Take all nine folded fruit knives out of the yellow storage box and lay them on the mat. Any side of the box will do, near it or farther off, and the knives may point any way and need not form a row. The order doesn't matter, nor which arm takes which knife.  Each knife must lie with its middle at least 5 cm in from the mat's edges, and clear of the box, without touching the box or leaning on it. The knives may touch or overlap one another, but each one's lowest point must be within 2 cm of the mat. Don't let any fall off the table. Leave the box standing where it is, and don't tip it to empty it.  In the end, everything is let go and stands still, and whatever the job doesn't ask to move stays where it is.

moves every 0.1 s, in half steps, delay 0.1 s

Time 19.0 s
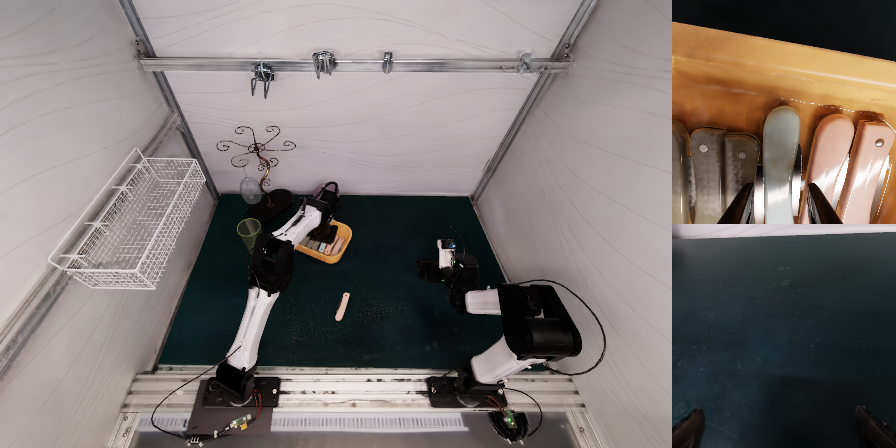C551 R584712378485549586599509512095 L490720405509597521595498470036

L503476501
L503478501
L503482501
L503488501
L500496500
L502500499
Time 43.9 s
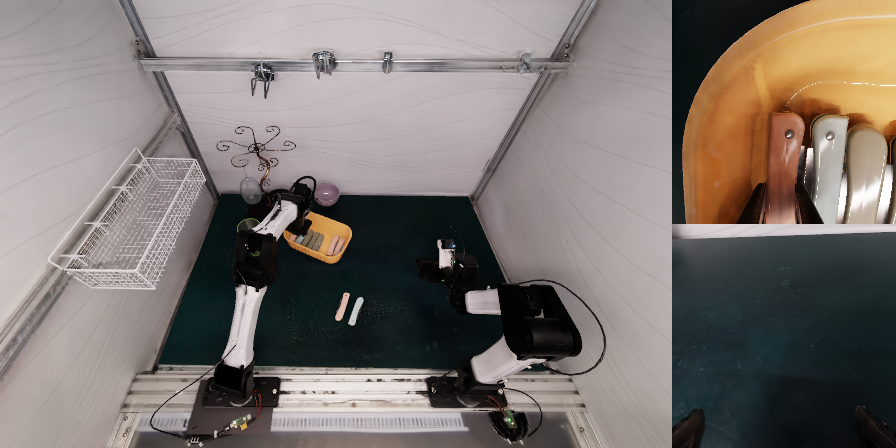C551 R584712378485549586599509512095 L462716417490595530590522462020

L546430494
L539430490506500500500
L526428490508498500500
L507430475504498499500
L494418462501498497500
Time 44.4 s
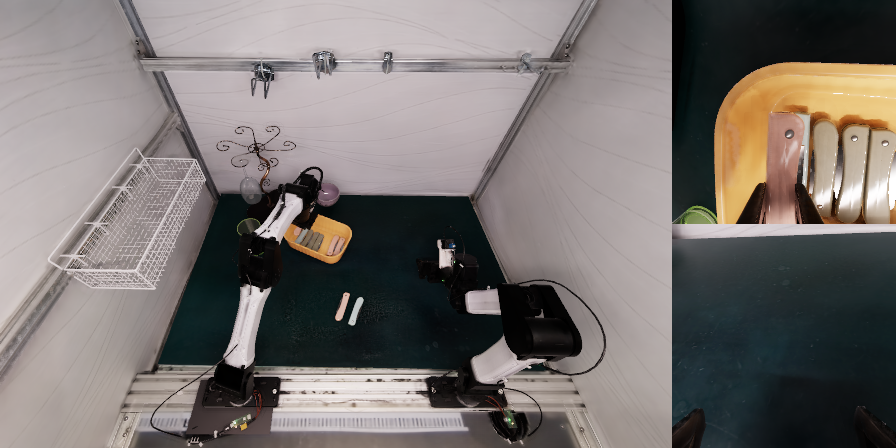C551 R584712378485549586599509512095 L468708416490595531590522461020

L486420443502498493500
L484418428505500488500
L481422420509500482500
L479428433514500479500
L483442445518502478500
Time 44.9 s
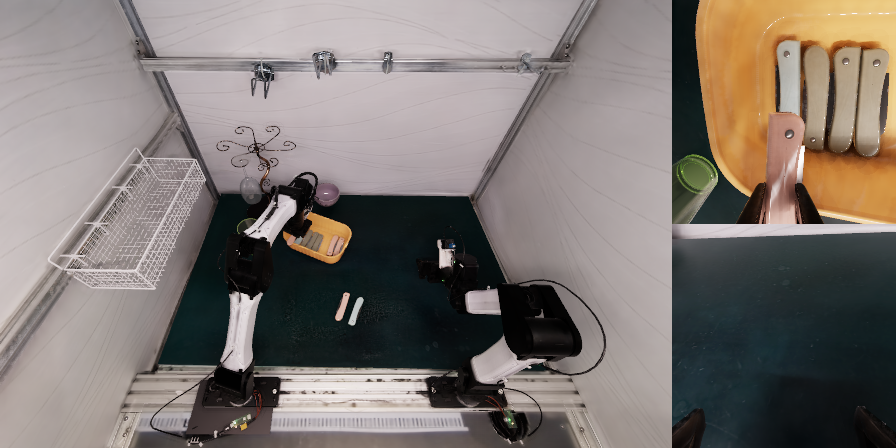C551 R584712378485549586599509512095 L462704400490597520590517460020

L486452448516502478500
L489458445516504478500
L491460444516506478500
L489470445516506478500
L490480449516506478500
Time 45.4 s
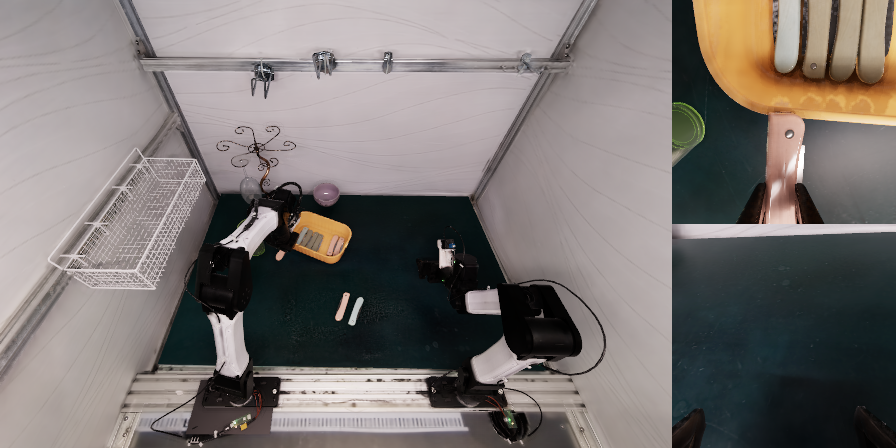C551 R584712378485549586599509512095 L455703384498598518592509461020

L493500456515506481500
L496514461515506481500
L499526471515506481500
L502526480517506480500
L508508498520506483500
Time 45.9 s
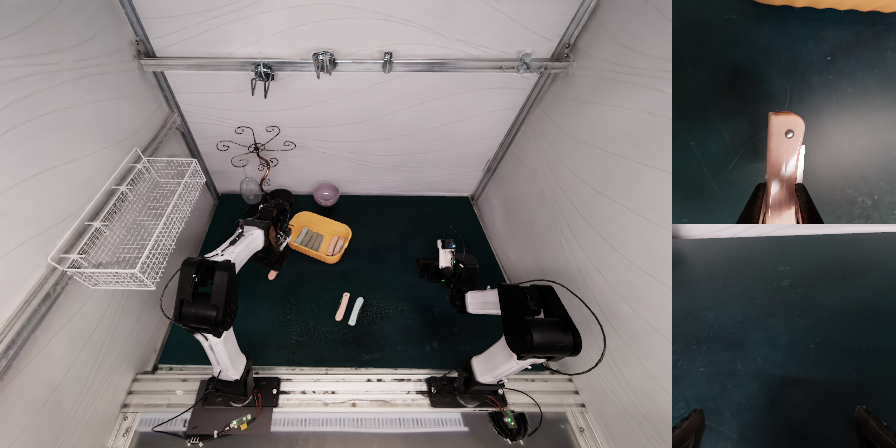C551 R584712378485549586599509512095 L449712370506599513592500461020

L514502510523504486500
L516498518524504490500
L516500516522504491500
L513498515520504492500
L512494517519504494500
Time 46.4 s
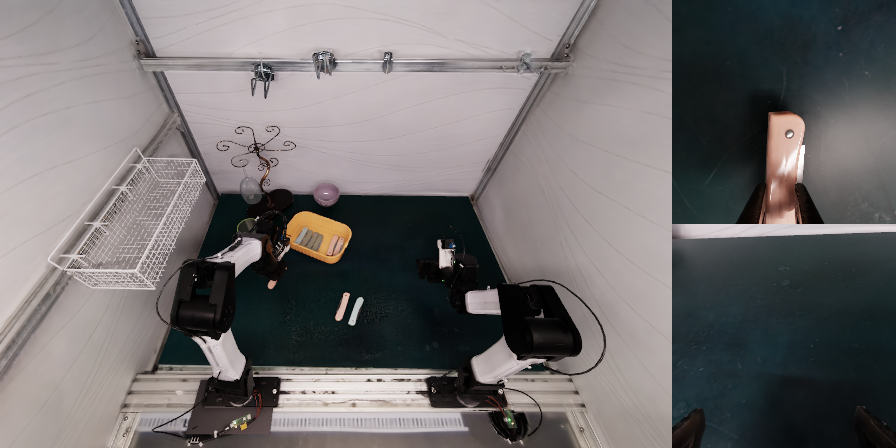C551 R584712378485549586599509512095 L449719367509599514592497461020

L512486517519504494500
L512486517517502495500
L511490515515502493500
L512492513513502494500
L512496513513502494500
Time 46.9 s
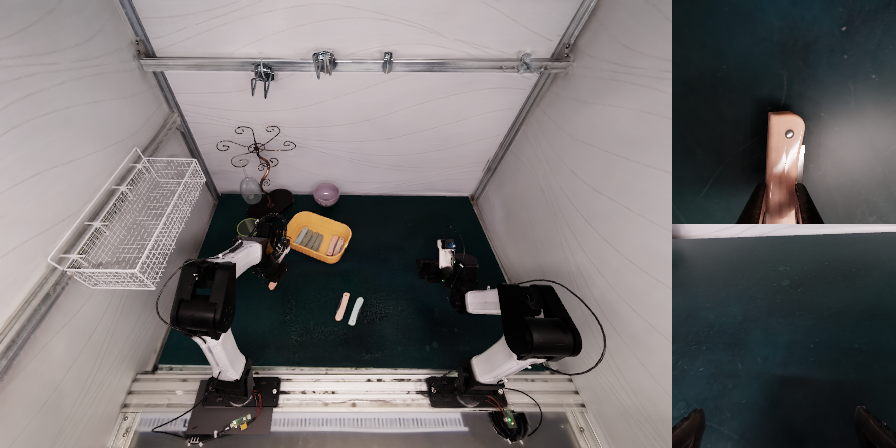C551 R584712378485549586599509512095 L449721368510598517592498460020

L512500511511502495500
L511498509511502495500
L511496509511502495500
L511494509509502495500
L511494509509502495500
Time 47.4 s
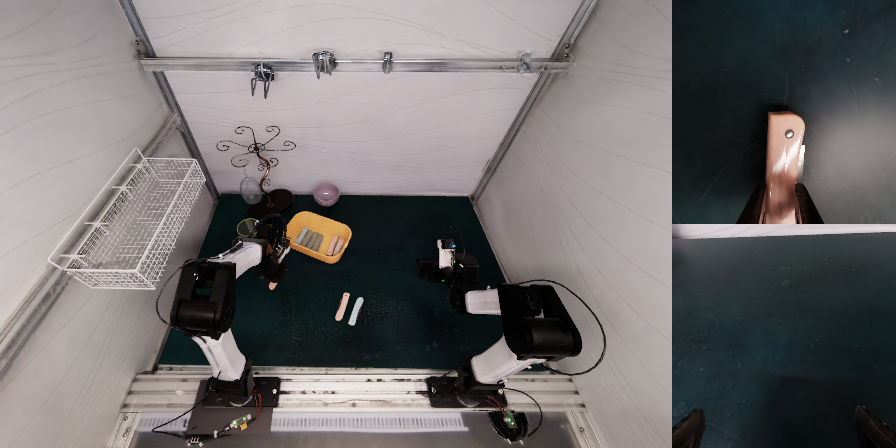C551 R584712378485549586599509512095 L449722368510598518592498460020

L511494509509502495500
L511494509509502495500
L511494509509502495500
L511494509509502495500
L511494509507502496500
L509492508505502496500
L504492505
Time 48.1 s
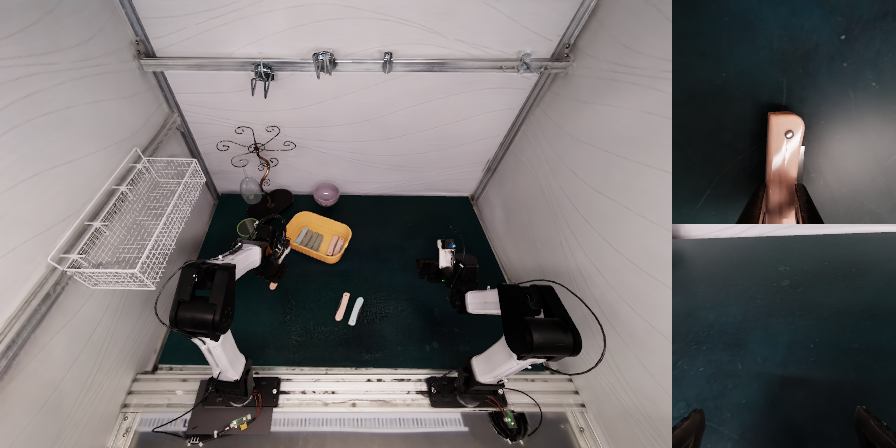C551 R584712378485549586599509512095 L450722369512597521592498460020

L500494500
L497494497
L497494497
L497494497
L497494499
L498494501
